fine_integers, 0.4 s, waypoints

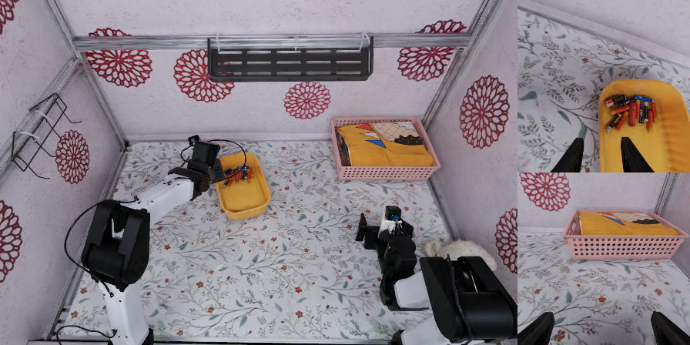R 354 -318 101, 97 -9 -23, -8 -100 4, 88. L 515 187 126, 73 5 -69, 24 -95 18, 35. Camera -105 1 882, 63 3 -78, 2 -100 -3
35392,-31837,10148,23981,-670,19019,8760,51451,18688,12575,27811,4510,12107,3513

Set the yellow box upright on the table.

35392,-31837,10150,23980,-670,19019,8760,50397,18259,11044,28437,4959,10761,3501
